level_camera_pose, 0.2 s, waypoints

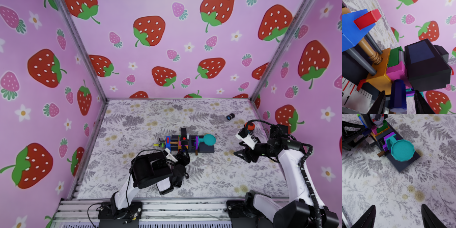R 335 701 357, -52 74 41, 63 1 78, 63. L 67 805 404, 23 9 97, 39 -92 -1, 40. Camera 883, 0 77 64, 100 0 0
R584675339448574541563501578063 L517701351523509597539408499040

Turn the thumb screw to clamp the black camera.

R584675339448575541563501578063 L517702351525510596538407500040
